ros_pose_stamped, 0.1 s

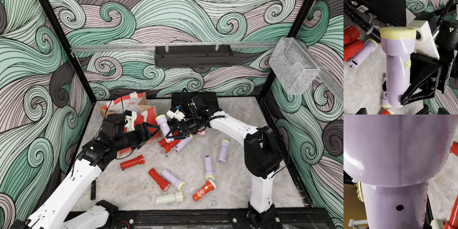R 277 52 228, -40 90 -20, 38 -4 -92, 37. L 262 115 282, 56 -68 -46, -3 -58 82, 64. Camera -161 25 879, 66 2 -75, -1 -100 -3
right_pose: {position: {x: 0.2775, y: 0.0517, z: 0.2276}, orientation: {x: -0.720, y: -0.286, z: 0.025, w: 0.632}}
right_gripper: {position: 0.0373}
left_pose: {position: {x: 0.2618, y: 0.1146, z: 0.2818}, orientation: {x: 0.846, y: 0.125, z: 0.268, w: 0.444}}
left_gripper: {position: 0.0643}

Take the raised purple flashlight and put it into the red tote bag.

right_pose: {position: {x: 0.2797, y: 0.0524, z: 0.2270}, orientation: {x: -0.722, y: -0.285, z: 0.022, w: 0.630}}
right_gripper: {position: 0.0176}
left_pose: {position: {x: 0.2603, y: 0.1149, z: 0.2800}, orientation: {x: 0.847, y: 0.125, z: 0.265, w: 0.443}}
left_gripper: {position: 0.0657}
